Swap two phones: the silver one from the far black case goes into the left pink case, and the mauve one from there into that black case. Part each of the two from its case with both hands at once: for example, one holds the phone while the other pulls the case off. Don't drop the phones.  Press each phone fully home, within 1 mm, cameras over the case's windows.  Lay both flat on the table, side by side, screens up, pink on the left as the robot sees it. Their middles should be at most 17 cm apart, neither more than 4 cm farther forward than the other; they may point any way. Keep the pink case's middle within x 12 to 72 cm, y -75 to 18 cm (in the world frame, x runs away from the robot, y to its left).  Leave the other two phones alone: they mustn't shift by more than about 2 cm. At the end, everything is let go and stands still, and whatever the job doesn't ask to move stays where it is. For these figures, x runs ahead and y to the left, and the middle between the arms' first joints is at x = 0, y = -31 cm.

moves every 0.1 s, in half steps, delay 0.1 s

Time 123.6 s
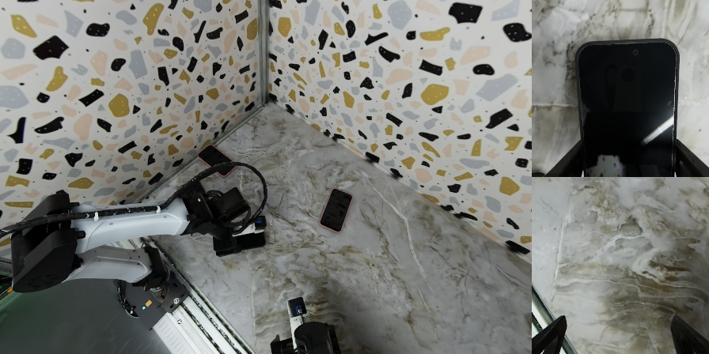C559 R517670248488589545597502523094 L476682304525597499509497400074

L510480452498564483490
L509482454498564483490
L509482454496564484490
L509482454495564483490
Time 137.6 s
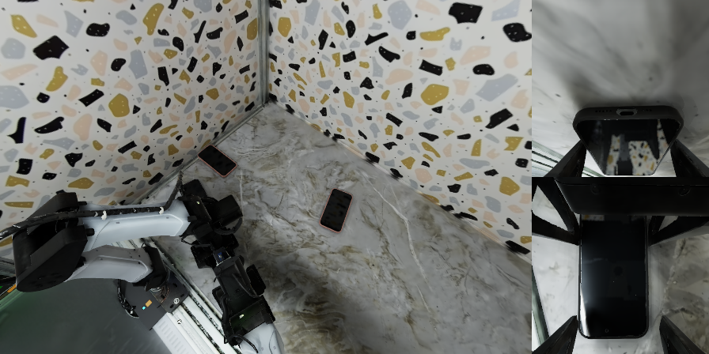C559 R477681278474588540585501552073 L468687295518596480586495551074

R504510493 L499528496
R503506497 L500528494
L499528496
L499528496
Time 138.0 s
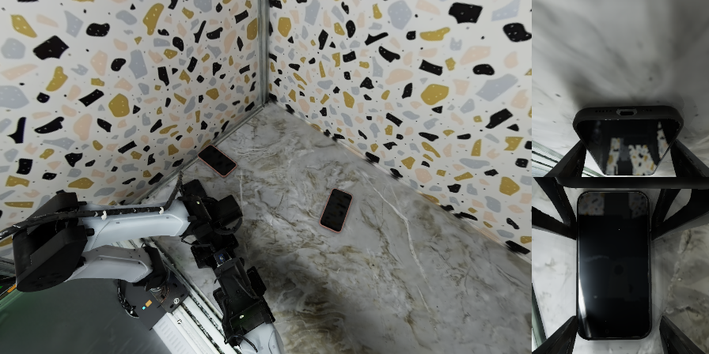C559 R477683277475589539586502552073 L468687295518596480586495551074

L499528496
R500502497 L499528496
R499502496 L499528496
R497504497 L499528496
R496504498 L499528496
R496502498 L500528494
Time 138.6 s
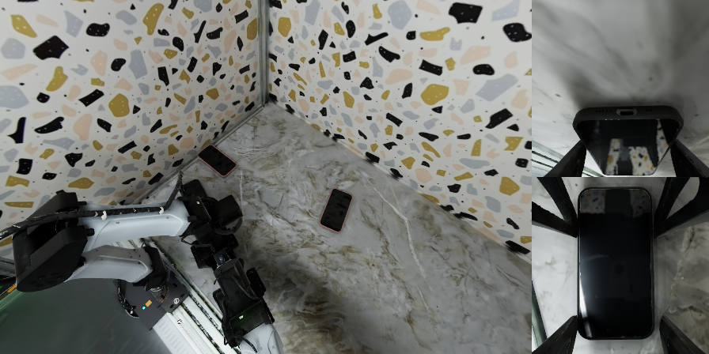C559 R477683277475589538586502552073 L468687295518596480586495551074

R496502498 L499528496
L499528496
L499528496
L499528496
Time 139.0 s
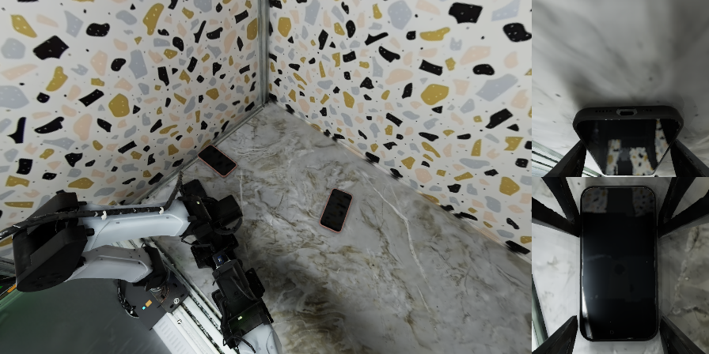C559 R476684276475589539586502552073 L468687295518596480586495551074

L499528496
L499528496
L499528496
L499528496
L499528496
L499528496
L500528494
L499528496
L499528496
L499528496
R500504500 L499528496
R500508500 L499528496
R501512499 L499528496
R502514496497500500500 L499528496
R509534486490500495500 L499538493
R516560474483500491500 L499548493501504499490
